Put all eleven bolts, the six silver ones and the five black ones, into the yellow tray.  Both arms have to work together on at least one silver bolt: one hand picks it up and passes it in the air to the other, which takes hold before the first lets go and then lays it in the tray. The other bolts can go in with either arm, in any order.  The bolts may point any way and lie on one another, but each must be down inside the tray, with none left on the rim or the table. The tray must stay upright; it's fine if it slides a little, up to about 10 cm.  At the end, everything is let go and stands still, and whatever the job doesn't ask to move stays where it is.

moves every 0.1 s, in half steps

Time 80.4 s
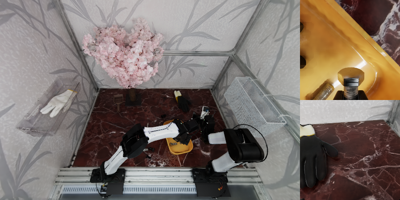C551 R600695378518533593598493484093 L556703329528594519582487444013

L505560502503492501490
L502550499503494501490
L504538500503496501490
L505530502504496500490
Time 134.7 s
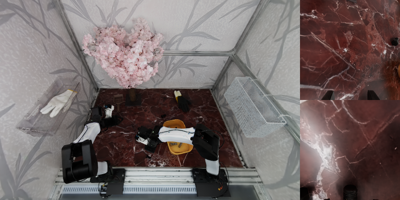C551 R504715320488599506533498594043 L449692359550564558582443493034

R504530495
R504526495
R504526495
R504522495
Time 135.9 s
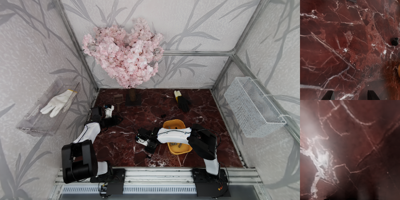C551 R504720319488599506534498594043 L449692359550564558582443493034

hold
hold
R500500500500502500487
R500500500500502500487
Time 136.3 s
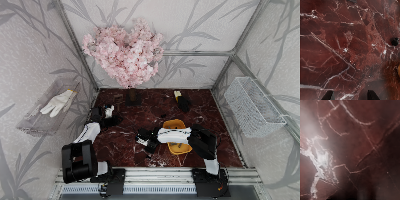C551 R504720319488599506535498594035 L449692359550564558582443493034

R500500500500500500491
hold
hold
hold
R500500500500500500470
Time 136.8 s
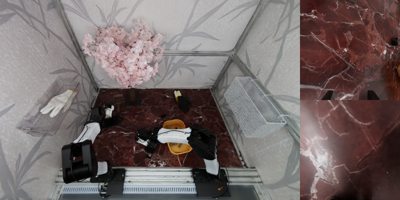C551 R504720319488599506535499594023 L449692359550564558582443493034

R500500500500500500470
R500500500500500500486
R500500500500500500485
R500500500500500500485
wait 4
R502464499501498502490
R502428499501494502490
R522392500501482506490
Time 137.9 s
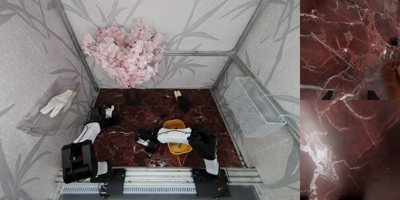C551 R506718319490599505534498594015 L449692359550564558582443493034

R533356503504472516490
R561348505503464523490
R589366503503462523490
R605412495498462514490
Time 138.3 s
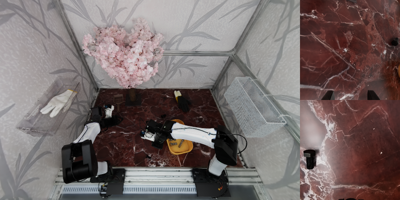C551 R515698321479598507521497598015 L449692359550564558582443493034

R601444486496462509490
R586458483496462509490
R583476482497462513490
R584486484498462514490
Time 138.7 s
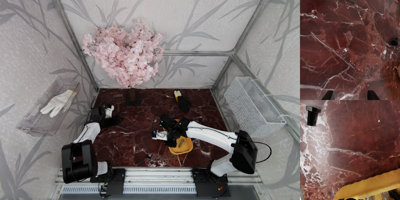C551 R531694320477597503507499600015 L449692359550564558582443493034

R579496484499464516490
R557520489500464518490
R537542488498462519490
R520552492499464521490
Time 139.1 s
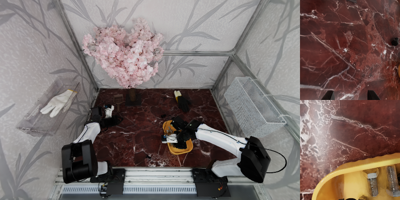C551 R543701318475597497494502600015 L449692359550564558582443493034

R504532498502470521490
R488524504505476522490
R480520506506480520490
R481524503503482519490
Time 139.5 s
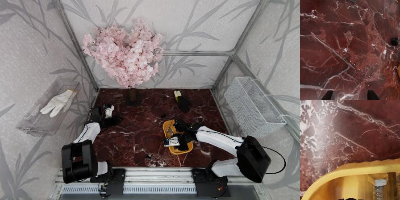C551 R545708317471595495484500599016 L449692359550564558582443493034

R486524503501486515490
R487518505501488515490
R487512505500490513490
R486508503500492513490
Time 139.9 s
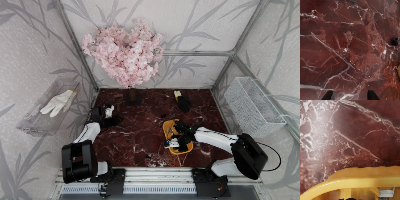C551 R545712317469595494479499598016 L449692359550564558582443493034

R487506502499492512490
R488506499499494512490
R488506499498496510490
R490504498498498510490
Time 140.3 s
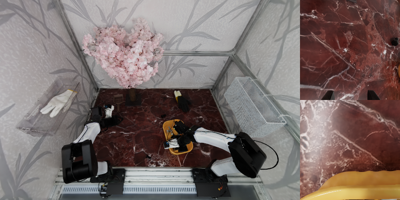C551 R545715318468595494477498597016 L449692359550564558582443493034

R490498498496498509490
R490494498496498509490
R490492498496498509490
R488492499497498508490
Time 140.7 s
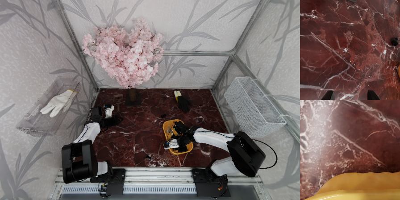C551 R545715317468594494477498597016 L449692359550564558582443493034

R490490498497500508490
R491492500497500508490
R494492501
R496494500
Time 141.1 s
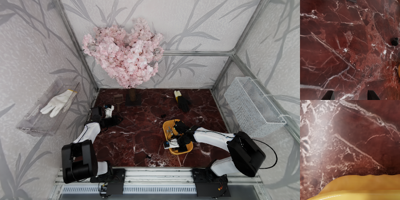C551 R544715317465593492477499597016 L449692359550564558582443493034

R496496502
R496496502
R497496504
R499496503
R499496503
R499496503
R499496503
R499496503
hold
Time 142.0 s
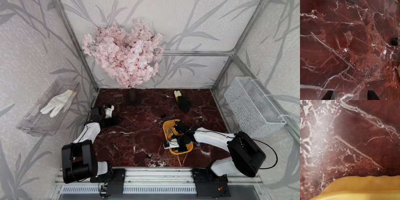C551 R543715317464593492477499597016 L449692359550564558582443493034

hold
hold
hold
R498458501502500499514
R499418503502500499512
